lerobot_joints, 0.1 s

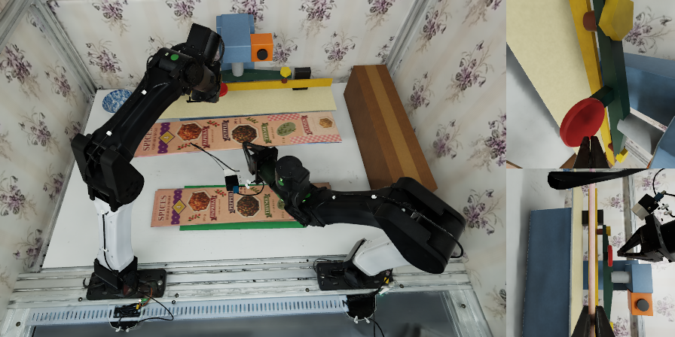R joints 46 83 28 49 13 -84, 305 -26 207, 83 55 -8, 11 -1 99, 4. L joints -30 121 127 -58 -10 -104, 478 57 263, 62 -16 -77, 75 -17 64, 0. Camera -145 -25 840, 52 -2 -86, -4 -100 0
{"right_j1.pos": 46.4, "right_j2.pos": 83.2, "right_j3.pos": 28.1, "right_j4.pos": 49.2, "right_j5.pos": 13.4, "right_j6.pos": -84.2, "right_grip.pos": 4, "left_j1.pos": -30.5, "left_j2.pos": 120.7, "left_j3.pos": 127.3, "left_j4.pos": -58.1, "left_j5.pos": -9.7, "left_j6.pos": -103.6, "left_grip.pos": 0}

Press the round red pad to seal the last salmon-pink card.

{"right_j1.pos": 41.8, "right_j2.pos": 93.8, "right_j3.pos": 28.9, "right_j4.pos": 67.4, "right_j5.pos": 10.1, "right_j6.pos": -88.4, "right_grip.pos": 0, "left_j1.pos": -30.3, "left_j2.pos": 120.9, "left_j3.pos": 127.5, "left_j4.pos": -56.5, "left_j5.pos": -9.6, "left_j6.pos": -102.9, "left_grip.pos": 0}
